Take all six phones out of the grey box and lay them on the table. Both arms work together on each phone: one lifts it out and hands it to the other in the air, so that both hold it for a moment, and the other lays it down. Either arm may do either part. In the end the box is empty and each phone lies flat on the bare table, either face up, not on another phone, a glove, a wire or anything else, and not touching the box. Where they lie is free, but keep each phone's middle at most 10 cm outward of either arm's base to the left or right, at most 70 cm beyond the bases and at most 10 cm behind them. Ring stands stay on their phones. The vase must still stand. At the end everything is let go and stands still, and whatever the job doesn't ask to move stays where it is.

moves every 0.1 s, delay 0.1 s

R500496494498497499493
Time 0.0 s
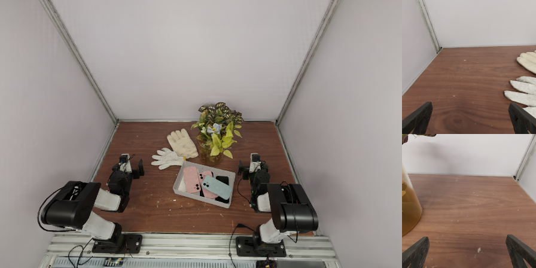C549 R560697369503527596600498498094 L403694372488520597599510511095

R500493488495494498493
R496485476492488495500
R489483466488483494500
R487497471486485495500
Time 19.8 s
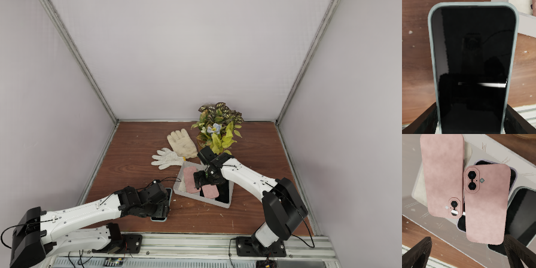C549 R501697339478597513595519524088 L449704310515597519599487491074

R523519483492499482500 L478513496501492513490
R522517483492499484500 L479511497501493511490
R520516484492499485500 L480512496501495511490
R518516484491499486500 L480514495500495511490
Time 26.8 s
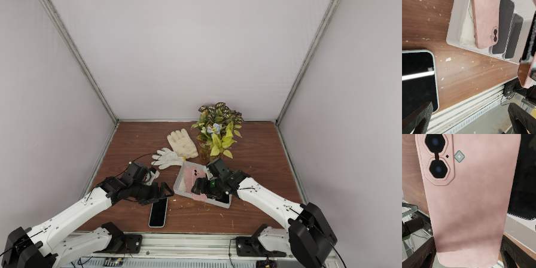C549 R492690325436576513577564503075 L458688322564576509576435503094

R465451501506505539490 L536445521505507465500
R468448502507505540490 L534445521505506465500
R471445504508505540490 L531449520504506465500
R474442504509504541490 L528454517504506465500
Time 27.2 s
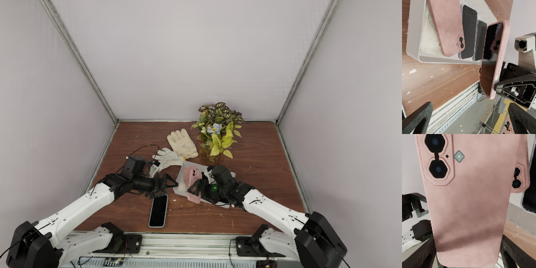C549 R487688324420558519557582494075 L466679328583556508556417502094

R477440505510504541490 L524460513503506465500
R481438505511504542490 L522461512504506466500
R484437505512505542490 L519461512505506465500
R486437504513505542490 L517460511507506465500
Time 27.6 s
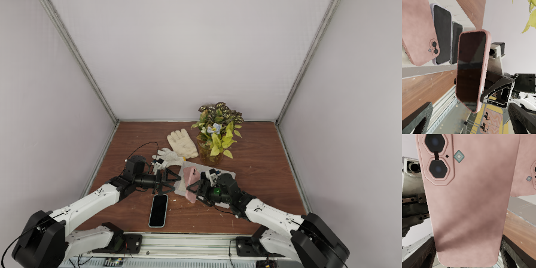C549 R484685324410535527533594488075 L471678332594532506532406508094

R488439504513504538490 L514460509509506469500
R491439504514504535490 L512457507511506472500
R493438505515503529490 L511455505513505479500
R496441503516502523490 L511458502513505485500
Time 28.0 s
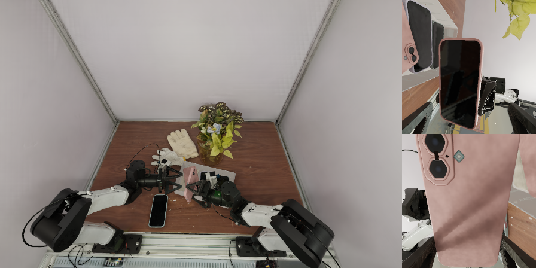C549 R482684325406518531514598486075 L474677335599514505513402512094

R497447501515501518490 L512463499512504489500
R498456499514501514490 L515472499509504493500
R499463498512500511490 L517477500508503494500
R499466498511500510490 L516477503508502495500
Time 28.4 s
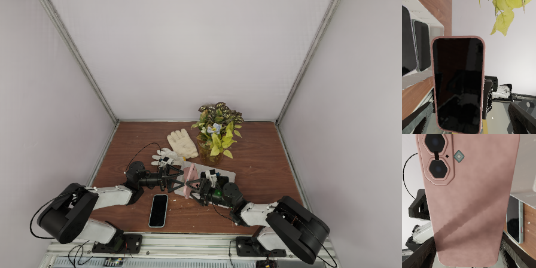C549 R481678326406508532505599490075 L478673334600506503506401508094

R499468499511500509490 L515477505508501495500
R499473499509500508490 L513477505508501495500
R499479500507500506490 L512480504508501495500
R500486500505500504490 L511483504507501496500
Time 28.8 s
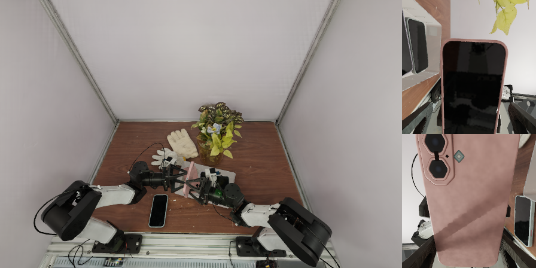C549 R481673325405501533500600496075 L481673334600506503506400508094

R500491501504500503490 L511484504507501496500
R499494501503500502490 L509482504507501496500
R499495500 L507483503506501496500
R499496500 L505485502505501496500
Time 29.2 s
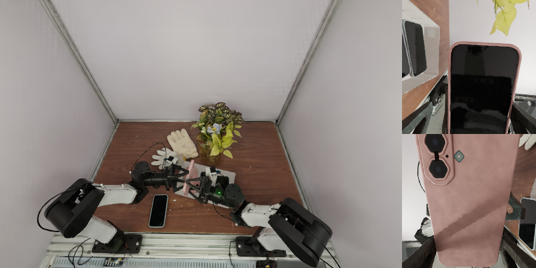C549 R481670325406498533497600499075 L482672335600505504505400506094

R499498500 L505486502505502497500
L504487502504502497500
L504488501504502498500
L504489501503502498500
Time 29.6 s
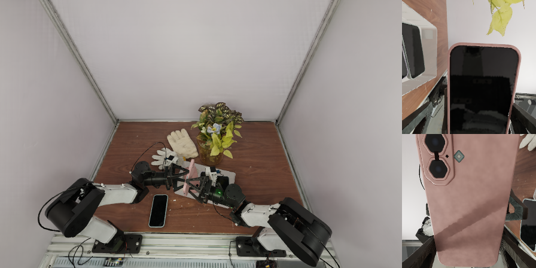C549 R481669325406496533496600501075 L483671335600503504503400504094

R499502500 L503492500502501498500
R499504500 L501494500
R499506500497500498490 L500497499
R499506500497500498490 L500497500
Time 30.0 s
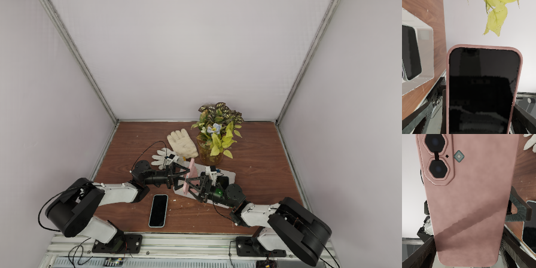C549 R481668326406495533495600502075 L484670335600503503502400503094

R499506500497500498490 L500497500
R500506500497500498490 L500497500
R500506500497500498490 L500498500
R500505500
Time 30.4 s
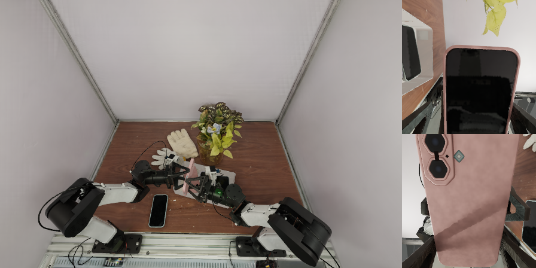C549 R481669325406496533496600502075 L484670335600502503502400503094

R501503500
hold
hold
hold
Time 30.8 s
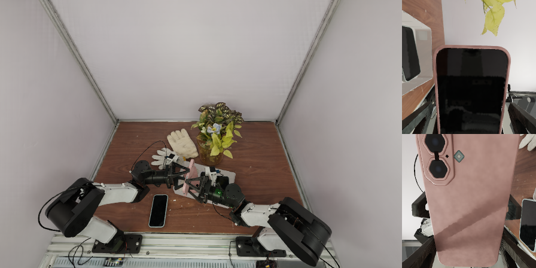C549 R481670326406497533497600500075 L484669335600502503502400502094

hold
L500500500500500500460
L500500500500500500460
L500500500501500500460
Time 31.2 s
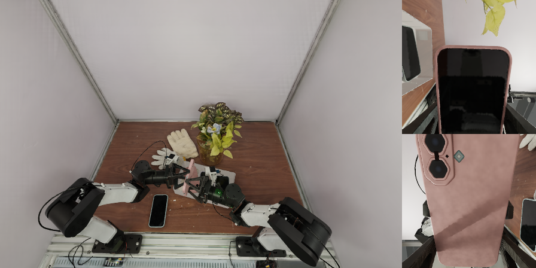C549 R481670325406497533497600500075 L484669335600502503502400502075

L500499500501500500460
L500499500501500500460
L500499500501500500460
hold
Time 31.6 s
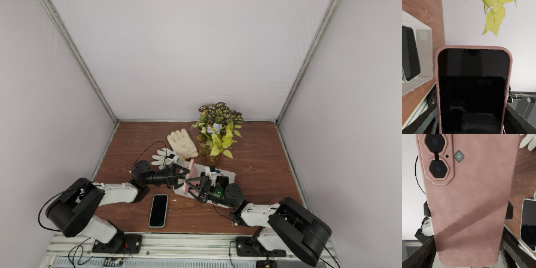C549 R481670326406497533497600500075 L484669335600502503502400502075

hold
R500500500500500500515
R501500500500500500515
R505501498500500500513 L493499499
R509505497 L486499499
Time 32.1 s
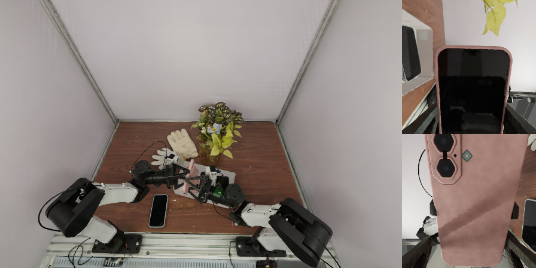C549 R481668325406496533496600501087 L484670335600502503502400502075

R515509495499499495500 L475500498501500504490
R519512494499499490500 L466502497501500507490
R516521494498497482500 L464506495501500514490
R511537493495495473500 L468511493500500520490
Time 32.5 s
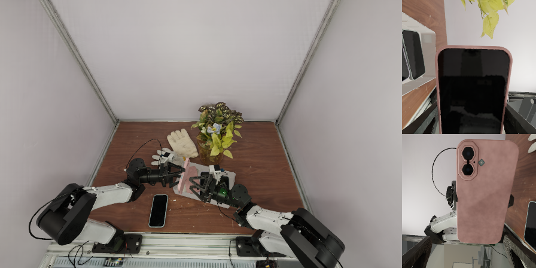C549 R487662324406492534495600509088 L475668337600506506506400498075

R503551498491494466500 L473517492498501524490
R499556501490494464500 L474519493498501526490
R499559503490494463500 L471526491496500528490
R500560503491494463500 L467530489495499529490
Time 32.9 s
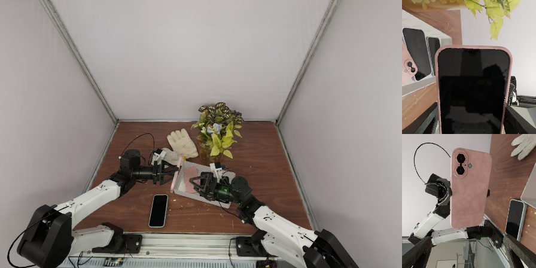C549 R486668325406516530519598508088 L468669339596528509529404495075

R501558505492494463500 L461529486496499528490
R502555507493494464500 L458526484498499528490
R503552510494495465500 L456523481499499527490
R504551512495495465500 L456520479499500527490
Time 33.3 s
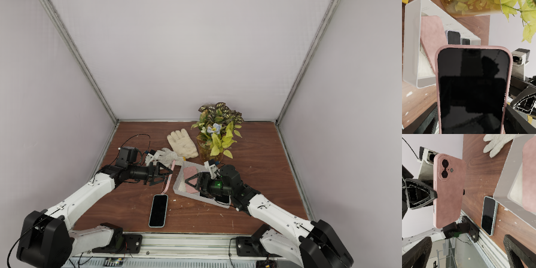C549 R485676329412540525543590508088 L459675338585551512551414496075

R505549514495496465500 L456522477499500526490
R504547515495495465500 L457525475498500526490
R506540507495496473500 L469519478498500518490
R508538505495496474500 L471522477498500517490
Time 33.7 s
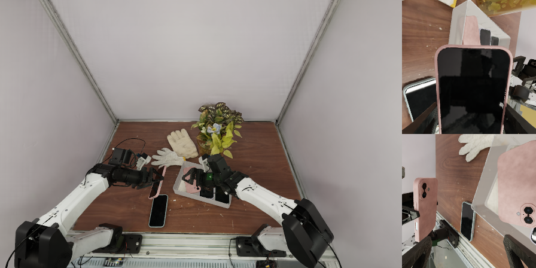C549 R483683337425562523565576509088 L446681335569570515572430495075

R509538504495496474500 L470527476498499517490
R506534506495496476500 L472528476497498516490
R506534507495496475500 L472533474496498517490
R508535506495496473500 L472535475496498518490
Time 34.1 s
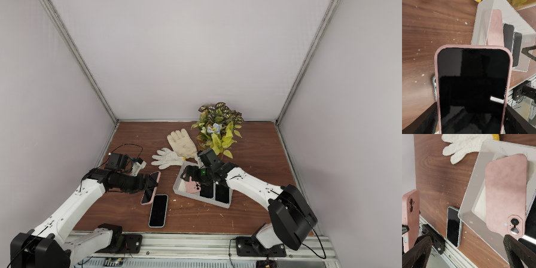C549 R482689342437575521578562511088 L437688330555581518583445493075

R508532505495497474500 L474534477496497516490
R509533507494496472500 L473536476497497518490
R511534507494496471500 L473535477498497519490
R512531504494497474500 L478528481498497516490
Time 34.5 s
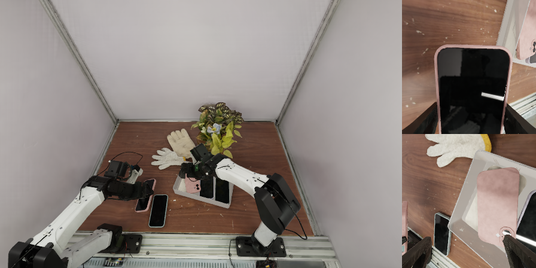C549 R479692349451585520587547515088 L430698325540590520592460495075

R514531499494497473500 L480525484499497517490
R516529496493497473500 L482522487499496517490
R514527498493497474500 L482522486499495516490
R517526494493498478500 L485516489498494512490
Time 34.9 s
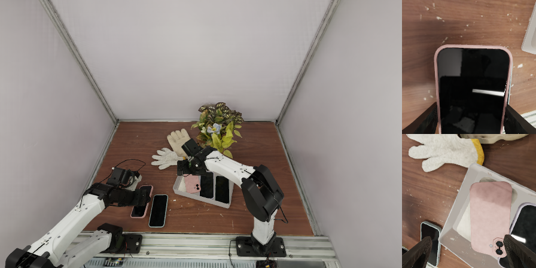C549 R477695354465592519593532517088 L426704321525594521597476493075

R520526491493498477500 L485514491499494512490
R519525490493498477500 L487513492499494512490
R515523492493497478500 L487514490499494512490
R516524491493497478500 L486514490499493512490
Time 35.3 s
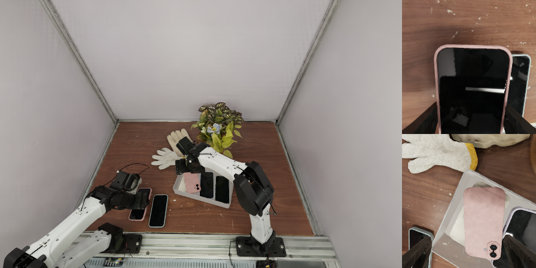C549 R478697356476595519596521519088 L424707319515596523599486493075

R519523489493498480500 L487511492499493510490
R519522490493498480500 L486511493499493510490
R518521490493498480500 L486511493499493511490
R516521491493498480500 L486512492498494511490
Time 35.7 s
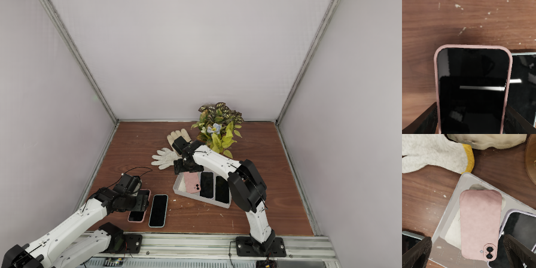C549 R478698357483597519597513520088 L422708319508597525600493495075

R518521488493499482500 L488510492498494508490
R519520486492499485500 L488508494498494506490
R519519486493499487500 L489507494498495504490
R517518487493500488500 L491507493498496504490
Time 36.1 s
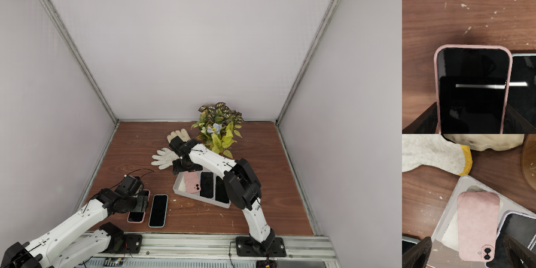C549 R478699357490598518598507521088 L421709319504596526600497496075

R516517488493500489500 L491507493498496504490
R514515488494500490500 L491507493497496504490
R511510490495500493500 L492505494497497503490
R508504493497500496500 L495503495498498502490
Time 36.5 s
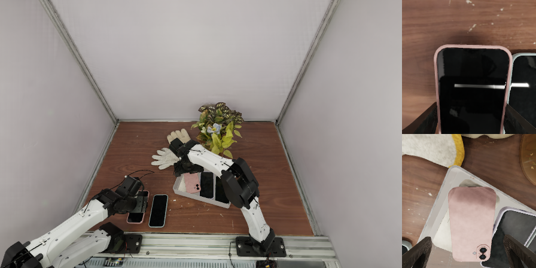C549 R481703355497599514598500521088 L420710318501597526600499498075

R505501496 L496502496
R502500498 L497502496
L498501497
hold
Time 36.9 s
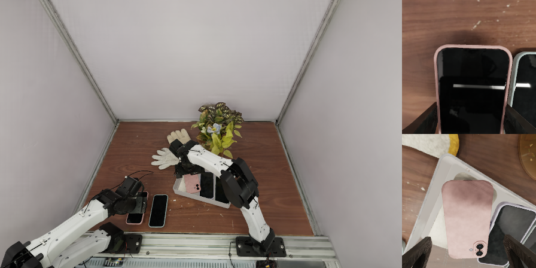C549 R482703354499599512598498521088 L419711317500597525600500499075

hold
hold
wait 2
R499509501 L500505501
R499516502 L500510500
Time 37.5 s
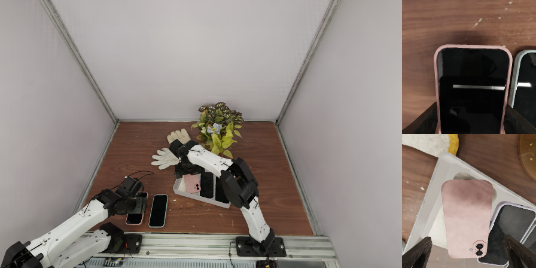C549 R482703354499599512598498521088 L419711317499597524600501499075

R499521502 L501512501
R499522503 L503510504
R498520504 L504507507503500498490
R498517504 L504505508503500498490
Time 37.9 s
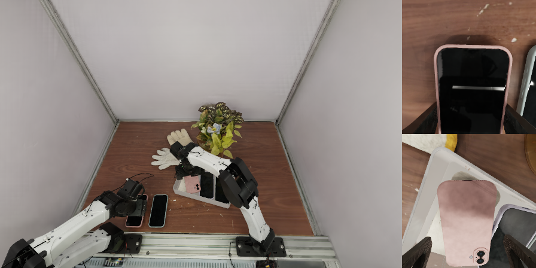C549 R482708354499599512598498521088 L418715315498598522600502499075

R499515504 L504504507503500498490
R499515504 L504504506503500499490
R500515503 L504505506
R500516503 L503505506
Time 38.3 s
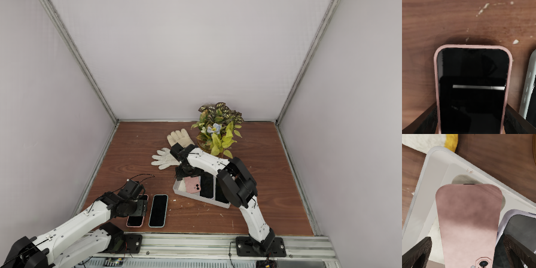C549 R482710355499599512598499521088 L418717316498597523600502500075

R501513502 L503503506
R500510502 L503500506503500498490
R500507501 L503500506
R501506501 L503500505
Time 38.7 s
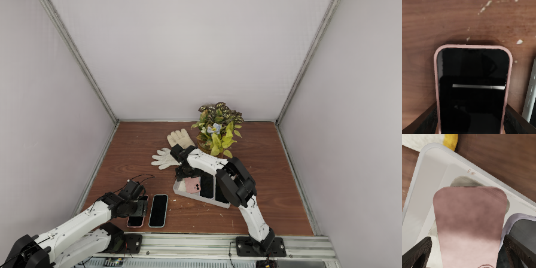C549 R481712355499599512598499521088 L418718316498597523600502500075

R501506501 L504500505
R502506501 L504500505
R501506500 L503499505
R501504500 L502499503
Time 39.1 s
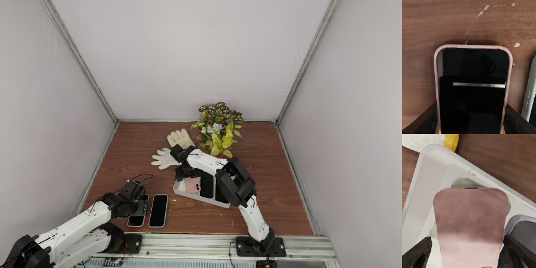C549 R481713355499599512598499521088 L419718317499597525600501500075

R500502500 L500499500
hold
L500499498
L500500498
L500500498
L500500498
L500499498
hold
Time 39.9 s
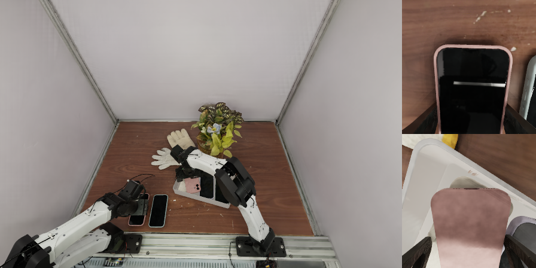C549 R481714355499599512598499521088 L419718317500597525600500500075

hold
hold
hold
hold
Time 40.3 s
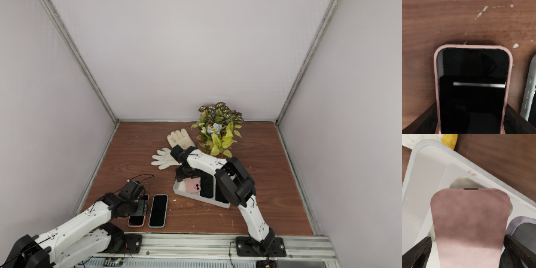C549 R481714355499599512598499521088 L419718317499597524600501500075

hold
R500500500500501500460 L501499502500501500514
R500500500500501500460 L501499502500501500513
R500500500500501500460 L501499502500501500512
R499499499500500500460
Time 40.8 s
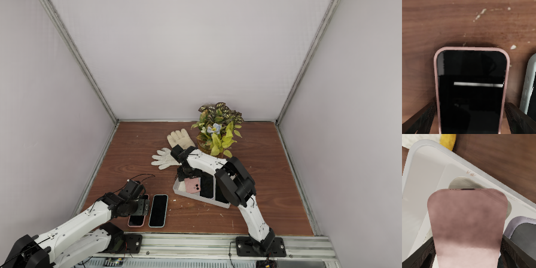C549 R482714355499599512598498521074 L420717317500597525600500500086

R499499500500500500460 L499502498
L500502499
R499490500 L500492499
R499480500 L500483499
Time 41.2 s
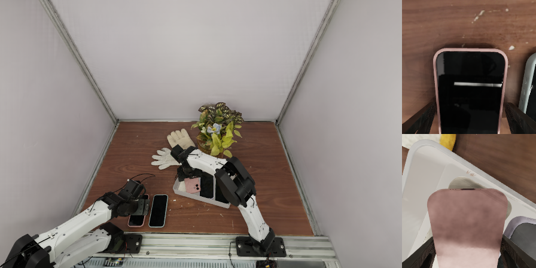C549 R482714355499599512598498521074 L420717317500597524600500499086

R499461500 L500469499500500496500
R498444501 L499461497498500493500
R496436500501501505490 L502461497497501487508
R498434495500502509490 L507467497494504483508
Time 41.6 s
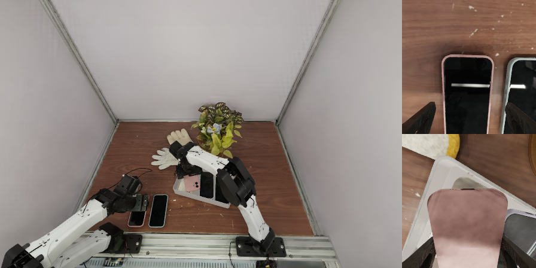C549 R481706355500599511598498521074 L420707320505596527600495501088

R499448488500503517490 L516474500493506479500
R500456484501505524490 L524478505493508477500
R502464478502506528490 L533478511494509475500
R497469477504506530490 L538477517496508475500
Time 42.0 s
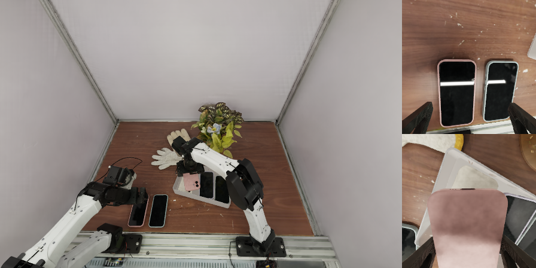C549 R484696349487599507598511516074 L424697324526594522596474500094

R489472486505505526490 L533480514498506479500
R485469488506505528490 L534478516500505479500
R484467488507505531490 L535476517500503477500
R488470490506504526490 L529478516501502481500
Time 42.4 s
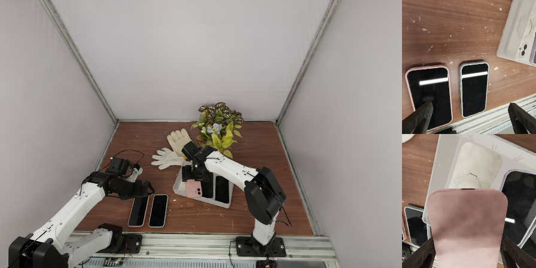C549 R485695342471595508595528511074 L432693327542590516591458497094

R488464492506505529490 L532476515500502479500
R485460495507505532490 L535473513499502477500
R489461490506506535490 L541469510498502473500
R488457488506505536490 L544466508498502472500
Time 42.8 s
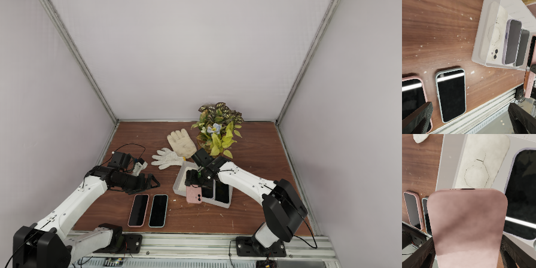C549 R487693335454588511589546505074 L440687332558581514582442496094

R484453492507505538490 L546465500498502471500
R482452494507505539490 L546464496498503470500
R482451497507505539490 L543465492498502470500
R483449498507505539490 L540468486497502470500
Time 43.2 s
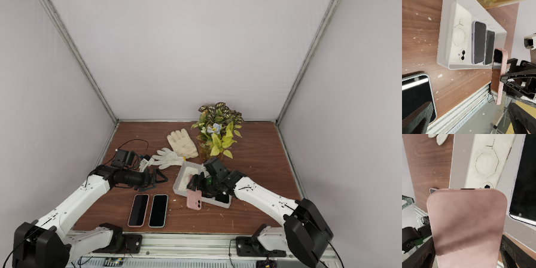C549 R488689328434573516574567498074 L453679332576564511565424496094

R483446502508505540490 L536472483496503470500
R484443504509505540490 L534473483497503470500
R484442506510505541490 L530476485497503470500
R485440508511505541490 L528475485499503469500
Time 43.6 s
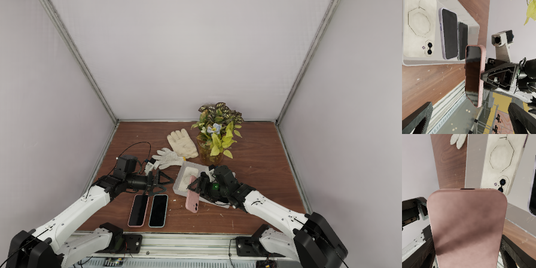C549 R487686326417551523550586490074 L464674325591541507541409500094

R486440509511505541490 L525476488500503469500
R488437509512505542490 L522475489501504469500
R489438509513504538490 L518473491503503472500
R491441507514503534490 L515472491504503475500
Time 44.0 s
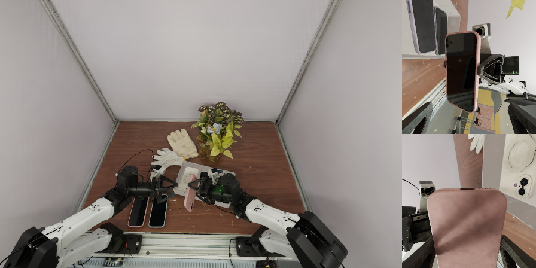C549 R485685327410531529528595486074 L470675322598521504521402506094

R493441505515501527490 L514472491506502481500
R495444504516501522490 L512473493507501487500
R497449502515500517490 L512477497507500491500
R498458501513500513490 L512486500505499494500
